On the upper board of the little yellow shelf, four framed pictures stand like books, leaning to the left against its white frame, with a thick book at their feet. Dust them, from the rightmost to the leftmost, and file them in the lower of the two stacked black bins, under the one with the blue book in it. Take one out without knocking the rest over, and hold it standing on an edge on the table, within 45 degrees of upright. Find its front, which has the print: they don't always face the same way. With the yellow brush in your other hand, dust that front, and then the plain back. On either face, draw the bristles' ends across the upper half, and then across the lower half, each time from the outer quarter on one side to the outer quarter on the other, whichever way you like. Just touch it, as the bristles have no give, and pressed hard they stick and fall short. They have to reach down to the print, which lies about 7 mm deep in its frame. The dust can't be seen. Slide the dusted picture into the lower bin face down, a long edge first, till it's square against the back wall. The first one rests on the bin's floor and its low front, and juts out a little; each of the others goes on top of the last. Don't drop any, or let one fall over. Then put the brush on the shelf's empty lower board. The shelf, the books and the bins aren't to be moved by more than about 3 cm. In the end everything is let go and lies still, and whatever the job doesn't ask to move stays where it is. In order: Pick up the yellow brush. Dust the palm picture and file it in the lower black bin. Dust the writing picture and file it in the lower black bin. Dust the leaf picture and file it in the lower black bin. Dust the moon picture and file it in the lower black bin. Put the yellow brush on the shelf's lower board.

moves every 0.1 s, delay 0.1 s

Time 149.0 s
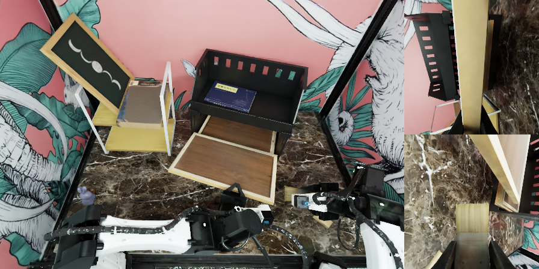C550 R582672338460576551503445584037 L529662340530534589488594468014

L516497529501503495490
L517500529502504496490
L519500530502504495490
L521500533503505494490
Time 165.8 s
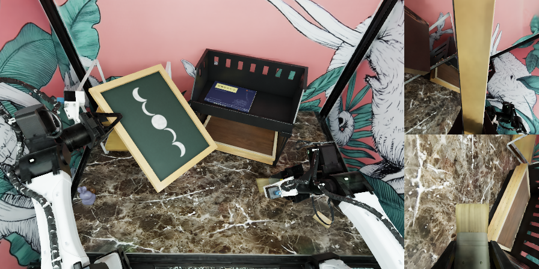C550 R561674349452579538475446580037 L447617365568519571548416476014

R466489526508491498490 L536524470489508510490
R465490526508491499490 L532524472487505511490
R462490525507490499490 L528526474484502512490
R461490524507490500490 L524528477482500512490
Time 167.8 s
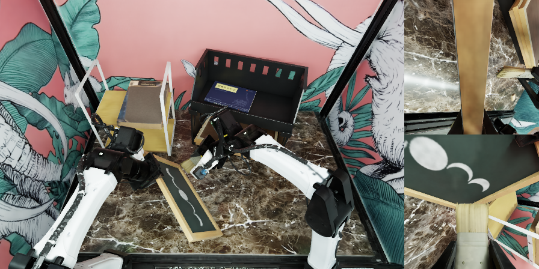C550 R496673371436576514435437542037 L468669351541586531574449543014

R475499498500494501490 L504505494498501497490
R474498501500494502490 L503506493498501498490
R478500499500495501490 L503506493497501498490
R482501499499495501490 L502507492497501498490
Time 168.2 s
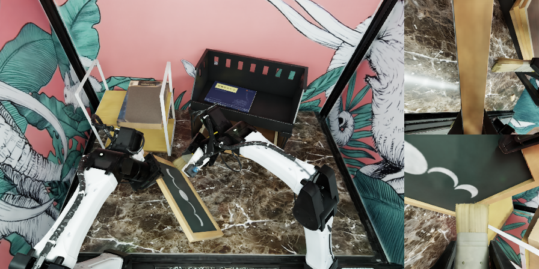C550 R489673373435575512433436539037 L468669351541586531574449544014

R485500499499496500490 L502508492496501498490
R485499499499496501490 L502509491496501499490
R486500499499497501490 L502509491496502499490
R486501498499497500490 L501510491495502499490
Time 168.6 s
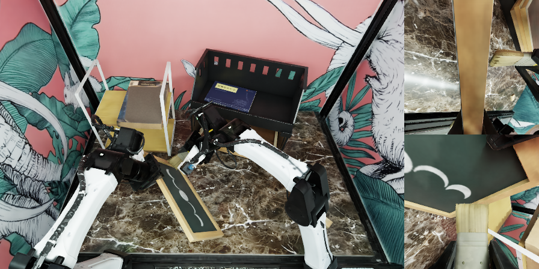C550 R485673375435575512433436538037 L468669351541586531574449544014

R486501498499497500490 L501510491495501499490
R487500498499497500490 L501510490495502499490
R491502496 L501510490495502499490
R493502496 L501510490495502499490
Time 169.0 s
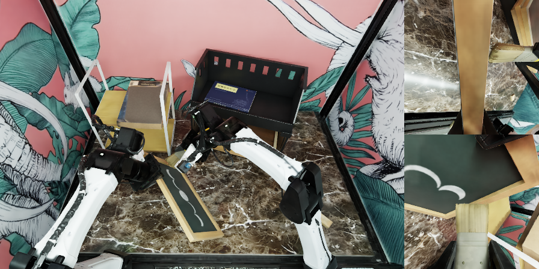C550 R483672376435575511433436538037 L468670351541586531573449545014

R494502495 L501510490495502499490
R494501496 L501510490495502499490
R493501495 L502508490496502500490
R493501496 L501505492497502500490
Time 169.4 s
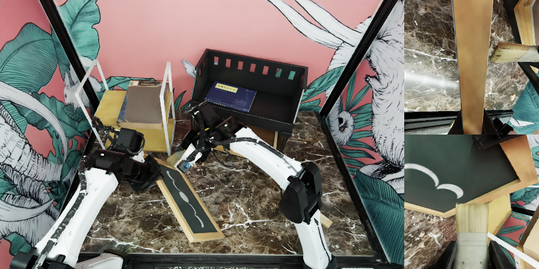C550 R483672376435575511432437538037 L468671350542586529573449546014

R494502496 L500503494
R496501497 L500503494
R498500498 L500503494
L500503494
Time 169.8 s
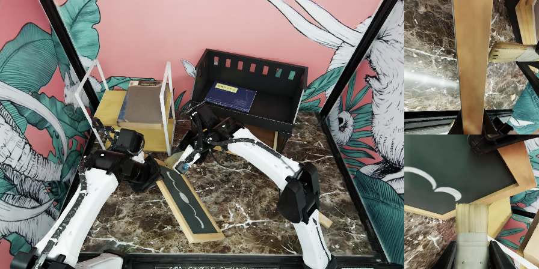C550 R482673375435576509432437537037 L468671350542586529573449546014

L500503494
L500503495
L500502495
L500502496
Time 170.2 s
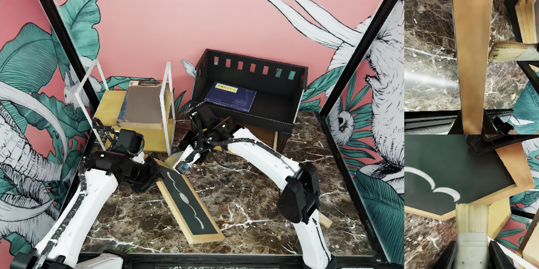C550 R481673374435575509432437537037 L468671349543586529573449545014

L500502496
L500501497
L500501498
L500501498
L500502498
L500501498
L500501498
L500501498
L500501498
L500501498
L500501498
R493504500 L500502500
R485508500501500499490 L500503503500500500490
R484508492 L500503503
R487507485 L500503502
R501502476501503499490 L500503503
R513498472501504499490 L500503503
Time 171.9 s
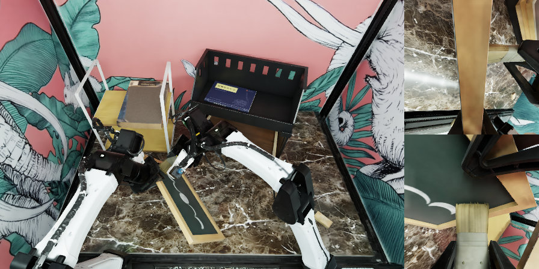C550 R476675371434575507431437535037 L468672349542586528573449545014

R522499462501503499490 L502502504
R522496458 L502501505
R523497458 L502501506
R522498458 L502501506
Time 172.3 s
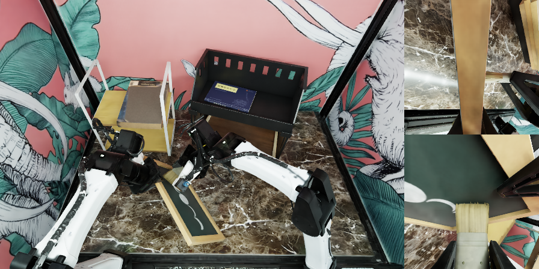C550 R483677360436577509430438536037 L467672349541587527574451546014

R523499459 L502501505
R523500459 L502501504
R523501458 L502501504
R524502458 L501500504
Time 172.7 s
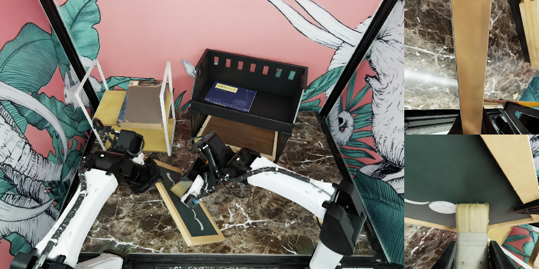C550 R490676348436576510431437535037 L467672349542587527574450545014

R525504458 L501500504
R526505457 L501500504
R526507457 L501499504
R527508458498502499490 L500499504
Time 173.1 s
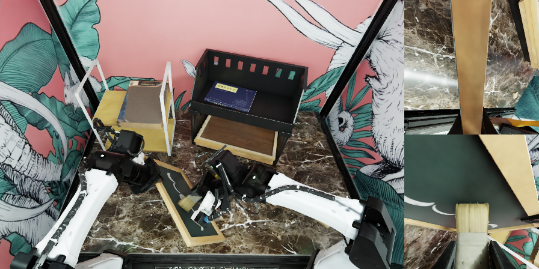C550 R498676336435575511431436534037 L468672348542587527574450544014

R527509460497502499490 L500499504
R527510461497502499490 L500499504
R525508471497502498490 L500499504
R523505481497502498490 L500499504
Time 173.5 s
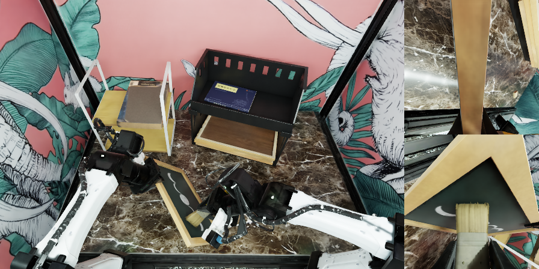C550 R505676324434574510432434533037 L468672348543586527574450544014

R521499503497502497490 L499498504
R522494520498503498490 L499499504
R515496534 L499499504
R505497541 L499498504
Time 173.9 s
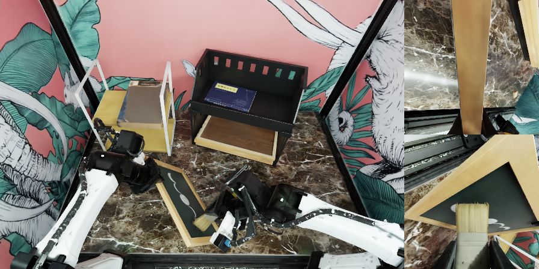C550 R510676324436576509431437536037 L468672348543586527574449544014

R497504541 L499498504
R493511540 L499498504
R490510541502498501490 L499498504
R487507541503498502490 L499498504
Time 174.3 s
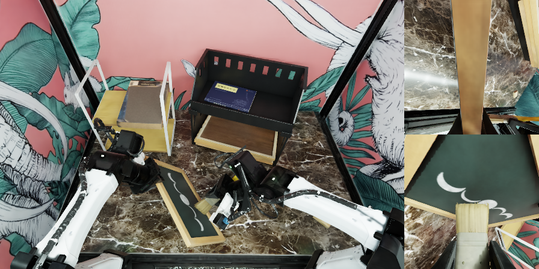C550 R510679338438578509430440539037 L468672348543586527574449544014

R484505543503498503490 L499498504
R484505544503498504490 L499498504
R484506544503499504490 L499498503
R485508543503499503490 L499498503
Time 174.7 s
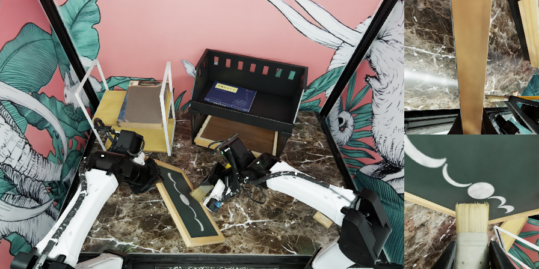C550 R505683351437578508430440538037 L468672348543586527574449544014

R485508543503499503490 L499499504
R485508543503499503490 L499499504
R486509543503500502490 L499499504
R486510543502500502490 L499499503
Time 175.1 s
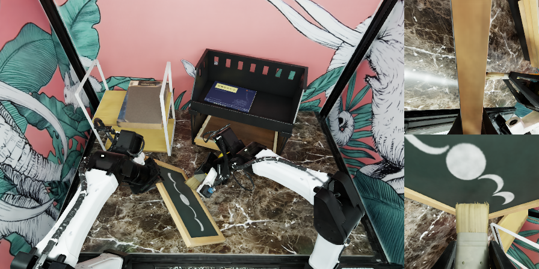C550 R500687363437577508430439537037 L468672348543586527574449544014

R485511542 L499498503
R484513539 L499499504
R483517535 L499499504
R482515521 L499499504
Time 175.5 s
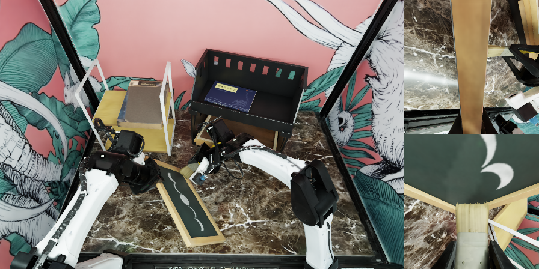C550 R493692377435576510431437536037 L468672348543586527574449544014

R482513509 L499498504
R488506494 L499498503
R490500484 L499498503
R500497473 L499498504
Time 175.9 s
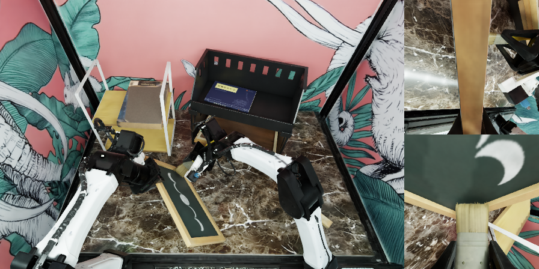C550 R488696379435576508431437535037 L468672348543586527574449544014

R512496467 L499499504
R519498456 L499499504
R521499453 L499498503
R522502453 L499498503
